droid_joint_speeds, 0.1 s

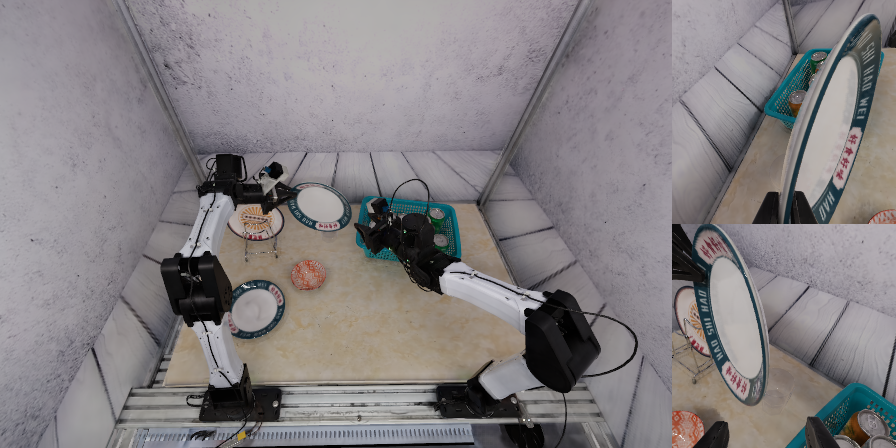R joints 34 85 57 19 -5 -7, 394 -26 288, 78 61 -17, 63 -77 10, 44. L joints 3 113 111 -44 62 57, 484 184 315, 37 -86 -34, -92 -30 -24, 6. Camera -139 55 875, 67 0 -75, -1 -100 -1

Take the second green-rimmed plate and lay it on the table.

[0.00, 0.00, 0.00, 0.00, 0.00, 0.00, 0.51, 0.00, 0.00, 0.00, 0.00, 0.00, 0.00, 1.00]
